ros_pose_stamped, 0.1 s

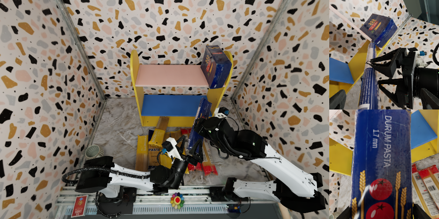R 230 -126 348, 82 18 -55, -17 -83 -53, 72. L 146 -61 360, 83 -46 31, -54 -53 65, 94. Camera -126 59 880, 65 -2 -76, -1 -100 1
right_pose: {position: {x: 0.2299, y: -0.1258, z: 0.3480}, orientation: {x: -0.857, y: 0.202, z: -0.427, w: 0.206}}
right_gripper: {position: 0.0722}
left_pose: {position: {x: 0.1462, y: -0.0606, z: 0.3600}, orientation: {x: 0.584, y: 0.075, z: 0.653, w: 0.477}}
left_gripper: {position: 0.0943}

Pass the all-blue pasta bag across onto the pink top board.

right_pose: {position: {x: 0.2329, y: -0.1332, z: 0.3809}, orientation: {x: -0.822, y: 0.223, z: -0.462, w: 0.245}}
right_gripper: {position: 0.0329}
left_pose: {position: {x: 0.1479, y: -0.0716, z: 0.3599}, orientation: {x: 0.575, y: 0.089, z: 0.657, w: 0.479}}
left_gripper: {position: 0.0948}
